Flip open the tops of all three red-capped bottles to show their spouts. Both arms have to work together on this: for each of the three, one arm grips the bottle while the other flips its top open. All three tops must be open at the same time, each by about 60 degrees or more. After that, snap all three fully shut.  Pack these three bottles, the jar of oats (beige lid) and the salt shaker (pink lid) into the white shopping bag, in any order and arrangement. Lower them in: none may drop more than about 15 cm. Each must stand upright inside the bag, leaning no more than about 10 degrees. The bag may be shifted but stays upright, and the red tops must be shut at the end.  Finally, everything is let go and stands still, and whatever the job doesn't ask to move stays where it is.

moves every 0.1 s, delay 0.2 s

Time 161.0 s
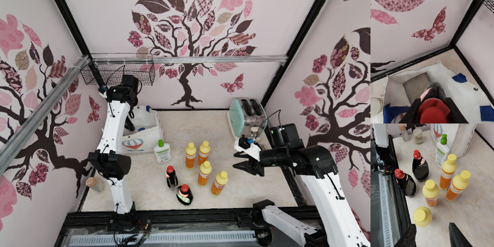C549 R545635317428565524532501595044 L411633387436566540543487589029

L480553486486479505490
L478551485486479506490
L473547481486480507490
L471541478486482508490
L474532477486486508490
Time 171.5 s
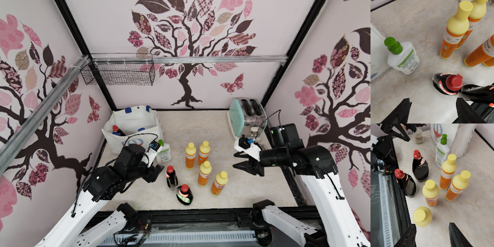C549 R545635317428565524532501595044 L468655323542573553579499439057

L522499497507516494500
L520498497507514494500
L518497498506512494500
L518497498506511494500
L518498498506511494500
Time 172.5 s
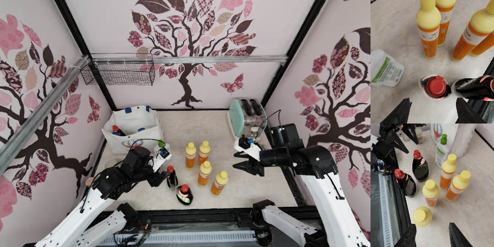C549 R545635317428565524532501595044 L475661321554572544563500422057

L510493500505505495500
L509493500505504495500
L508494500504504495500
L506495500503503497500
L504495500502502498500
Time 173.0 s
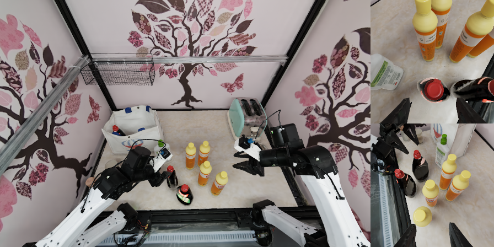C549 R545635317428565524532501595044 L477661321556570543561500421057

L502498500
hold
hold
hold
hold
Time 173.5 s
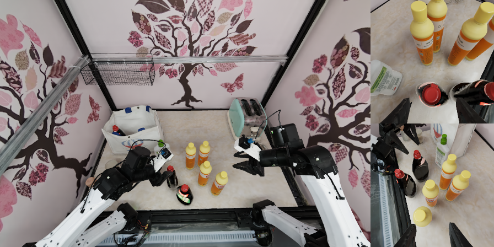C549 R545635317428565524532501595044 L478659321559568544559500419057

L502510502
L504517504
L504518505
L505514506
L505509508
L505509508
L503508507501497499500
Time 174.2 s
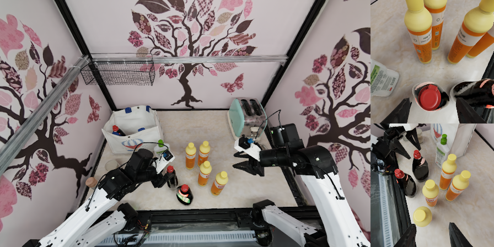C549 R545635317428565524532501595044 L480665321559569542558500418057

L503507507
L503507507501497500500
L502508507500497500500
L502508507500497500500
L501507506500497500500
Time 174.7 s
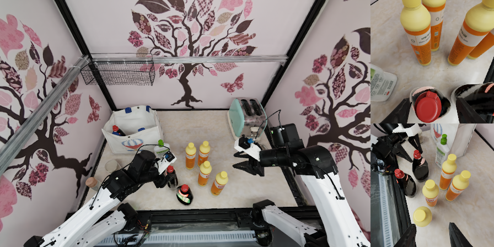C549 R545635317428565524532501595044 L481668322560568542557501418057

L500504506500497500500
L500502505500497500500
L499502504500497500500
L498502504500497500500
L498503503499497501500
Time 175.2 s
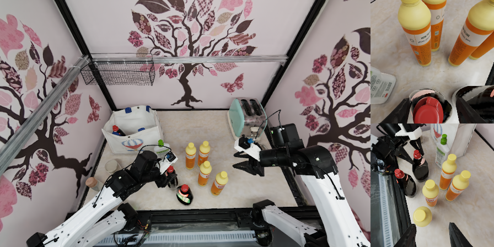C549 R545635317428565524532501595044 L482670323560568542557500418057

L498502503499497501500
L498501503
L499500502
hold
hold
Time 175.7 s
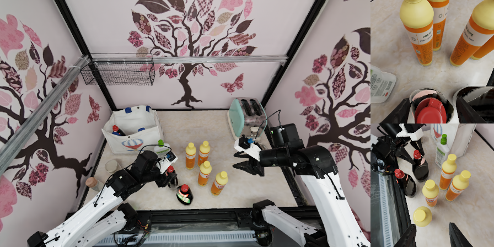C549 R545635317428565524532501595044 L482671324559568543559500419057

hold
hold
L500499500501500499460
L500499500501500499460
L501499499500501499460
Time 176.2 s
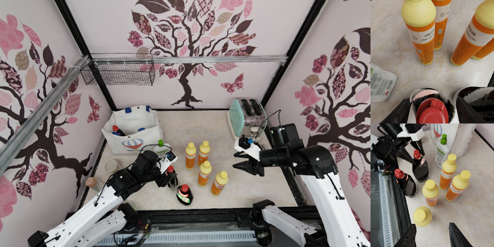C549 R545635317428565524532501595044 L482671324558569544560500420048

L500499499500501500467
L500500499500501500468
L500500499500500500468
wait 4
L500491500
L500481500
L501464502501501500490
L503446506
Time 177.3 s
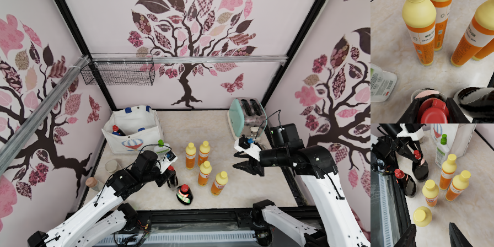C549 R545635317428565524532501595044 L482671324558569543560500420032

L508428515506503497490
L512416521510505496490
L513415526511506496490
L512420526511507497490
L511426527510508498490
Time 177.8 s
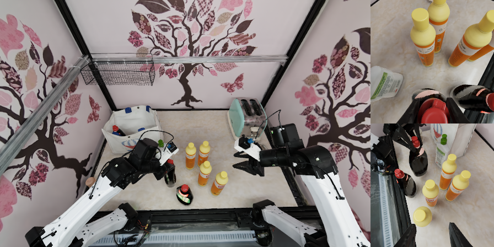C549 R545635317428565524532501595044 L482654326555573540558501419032

L511429529510509498490
L512434536510510498490
L513438541511510498490
L515451542510510497490
L517462540509510497490
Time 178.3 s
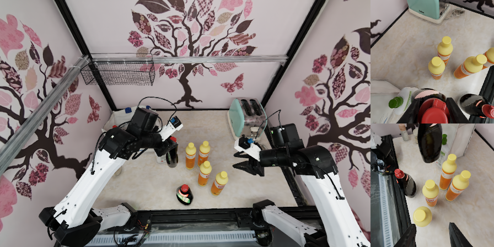C549 R545635317428565524532501595044 L486630339557571541553507416032

L517471535508509496490
L523476533507509494490
L527478533507508492490
L530478533507508491490
L534481533507507489490
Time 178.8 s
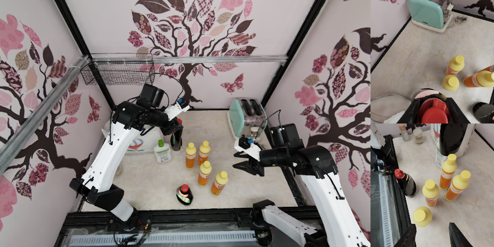C549 R545635317428565524532501595044 L493623355558571539547510412032

L537483531507507487490
L539483528506507486490
L537482534506506484490
L536481538506506481490
L530481536506505481490
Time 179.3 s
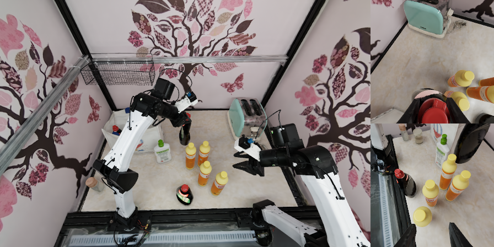C549 R545635317428565524532501595044 L502628367562571533543504410032

L511479533506504483490
L491475534507503483490
L478471534508502484490
L470470531510502487490
L470473525511504489490
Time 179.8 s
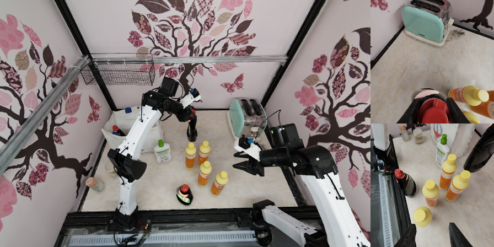C549 R545635317428565524532501595044 L506633379569566529542495410032

L472477517511505491490
L470482511509505493490
L469485509509505495490
L469485507508505495490
L479484504508506495490
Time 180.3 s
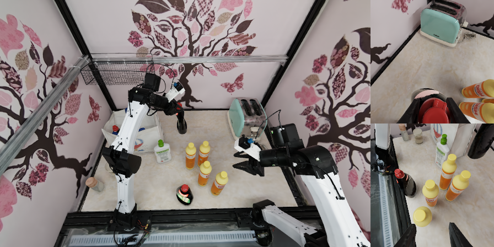C549 R545635317428565524532501595044 L490632389570562535547496412032

L484484502508506495490
L489484501508506495490
L490484501507506494490
L489485502507505494490
L490485503506504494490
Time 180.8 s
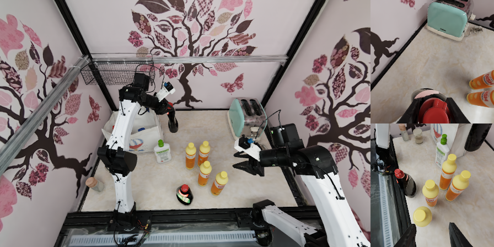C549 R545635317428565524532501595044 L480633391568563536547500412032

L494486502506504494490
L496485501506505494490
L497485501506505494490
L496485502506505494490
L496485502506504494490
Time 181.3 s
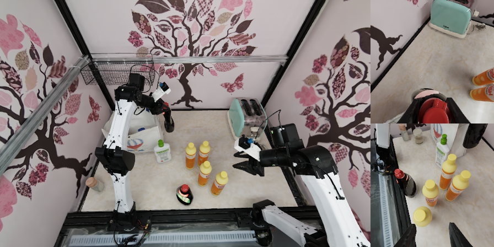C549 R545635317428565524532501595044 L475634392567564537548501412032

L499484502507504494490
L502483502507505493490
L504482501507505493490
L504480501507505493490
L504480501507505493490
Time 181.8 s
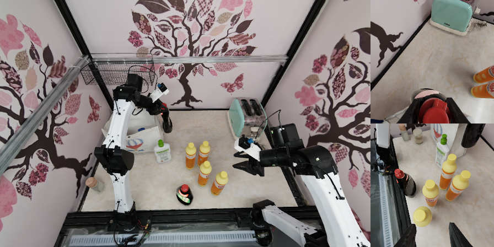C549 R545635317428565524532501595044 L472636392567565537548500412032

L504480501507504493490
L504481502507504494490
L505483502506503495490
L505485501505503496490
L504491501503502497490
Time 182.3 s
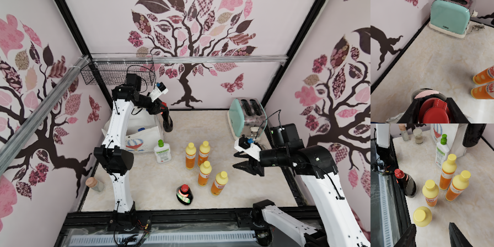C549 R545635317428565524532501595044 L472634393569562537547501412032

L502498501
L500504501
L499505501
L499505501
L499505501
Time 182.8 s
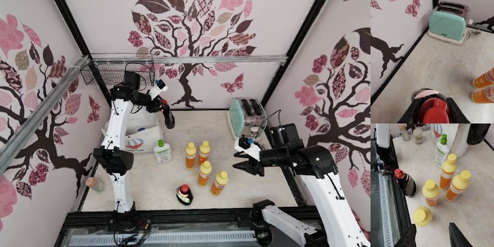C549 R545635317428565524532501595044 L474629392572557538544504410032

L499505501
L499505501
L499504501
L499503501
L499502501
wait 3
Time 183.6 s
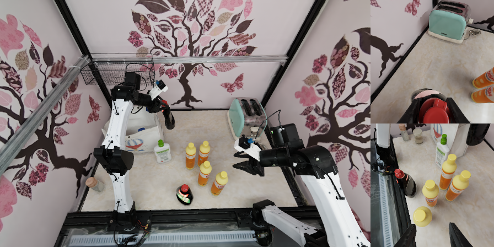C549 R545635317428565524532501595044 L474630393572558538544503410032

L499484491500494500490
L499467481500488499490
L498452471501483498490
L497435461504481498490
L500439466507486498490
L498440464507485497490
L494446465505481497490
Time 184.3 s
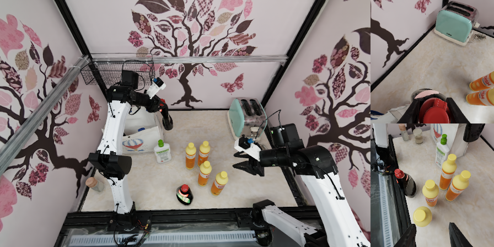C549 R545635317428565524532501595044 L472623388566559546557499418032

L482449464504477498490
L473447461505474498490
L461454468507476500490
L454463477508478501490
L455474487507482502490
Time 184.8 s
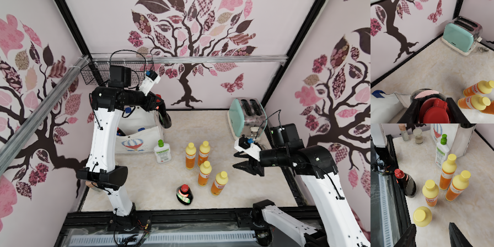C549 R545635317428565524532501595044 L469608376558556560572499431031

L454485502506485504490
L459492509506489504490
L463493511506492505490
L476492509507496504490
L485495511506500504490
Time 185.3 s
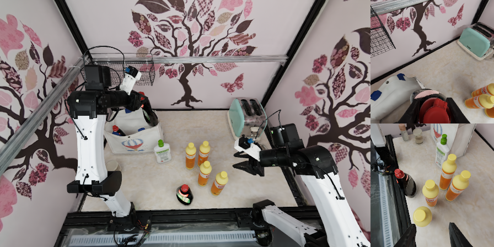C549 R545635317428565524532501595044 L452602373544554571584501447031

L491497511506503503490
L491498513505503503490
L491498513505502504490
L492497511506502504490
L494494508507502503490
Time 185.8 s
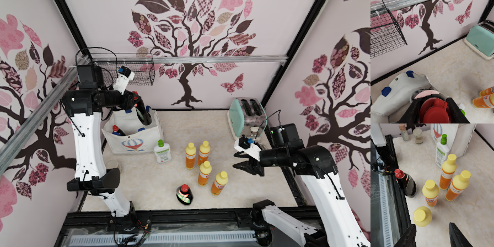C549 R545635317428565524532501595044 L445604377542555572585503448031

L495491506507503503490
L495490506507503503490
L495490507507503503490
L497491505506502503490
L498491502506501502490
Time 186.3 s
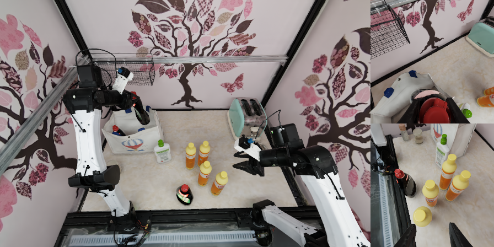C549 R545635317428565524532501595044 L442607380543556571584504446031

L500489500506501502490
L501488500506501502490
L500487499507501502490
L500487499507500502490
L500487499506500502490
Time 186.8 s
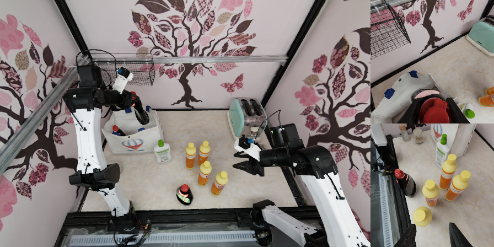C549 R545635317428565524532501595044 L442608381543556571584504445031

L500487498505500502490
L500488496505500501490
L500491497503500501490
L500498498
hold
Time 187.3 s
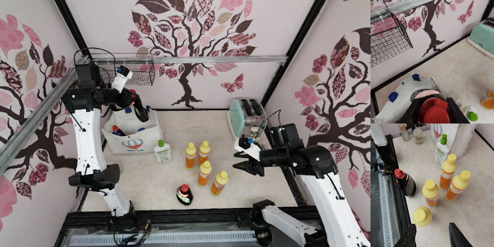C549 R545635317428565524532501595044 L442605381543553573583508445031

L500503501
L500503500
L500503500
L500504501
L500504501
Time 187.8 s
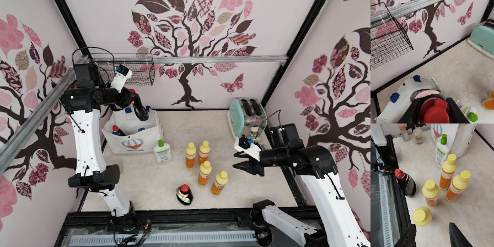C549 R545635317428565524532501595044 L442604381543552574583509445031

L500503501
L499504502499499500470
L499503503500499500471
L499503503500499500471
L499502503500499500472
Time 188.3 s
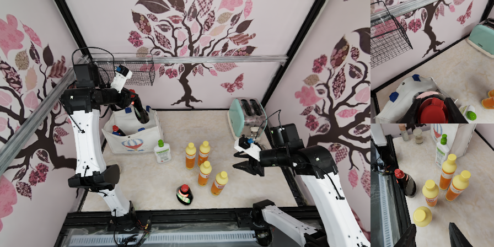C549 R545635317428565524532501595044 L442604380543552573583509445029

L499498501
L500497501
L500497500
L500498500
L500498498
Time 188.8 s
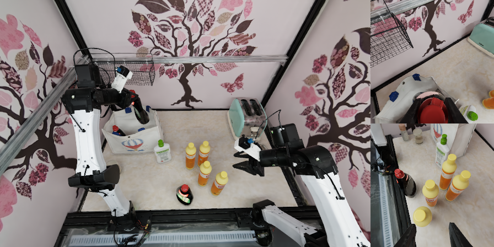C549 R545635317428565524532501595044 L442605381543553573583509445029

L501498498
L501498498
L500511506499505501490
L499524513497509502490
L500530516496511502490
L500540519495514502490
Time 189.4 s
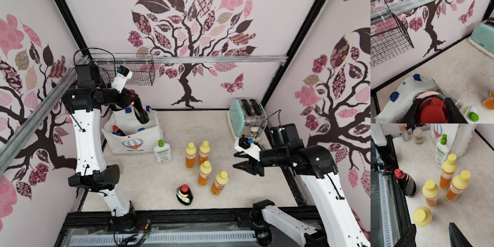C549 R545635317428565524532501595044 L441606382543553573583509445028

L500549521493517501490
L501547518493517501490
L503548515494518500490
L505550509493519500490
L507545504494518499490
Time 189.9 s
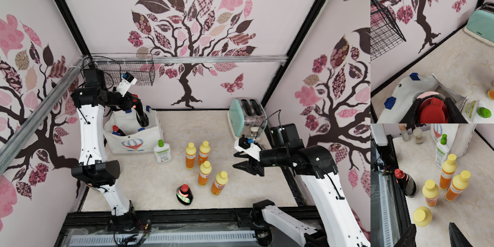C549 R545635317428565524532501595044 L440618388549558565575510434028

L507544504494518498490
L507545502493518497490
L508546501493518496490
L508549499492518496490
L510550497491517495490
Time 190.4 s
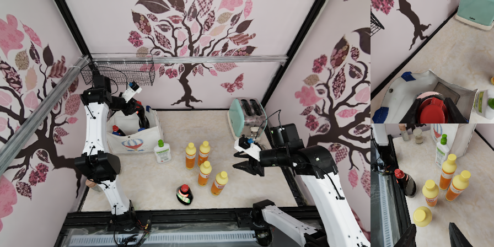C549 R545635317428565524532501595044 L441632392556563554562511422028

L512548496491517494490
L515546495491516493490
L518545495491516493490
L522543494492515492490
L523540493492514492490
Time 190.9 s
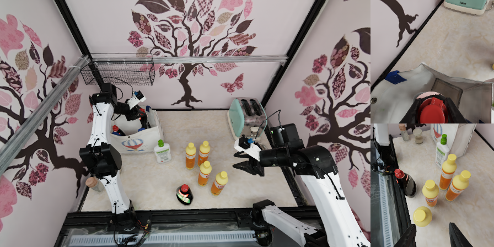C549 R545635317428565524532501595044 L441648394562566542549509413028

L524531491492512491490
L521527491492509491490
L517524490492507491490
L514524489492505491490
L513520488491505491490
